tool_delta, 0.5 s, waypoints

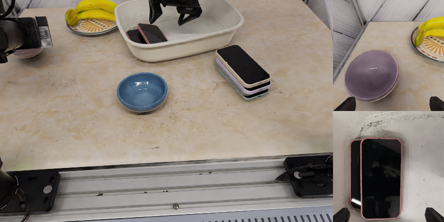R -4 323 615, -38 89 26, 89 27 36, 86. L -365 299 520, -25 44 86, 97 8 23, 87. Camera 410, -1 76 65, 100 2 0

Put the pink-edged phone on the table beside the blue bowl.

R505489522505500503501 L500500500
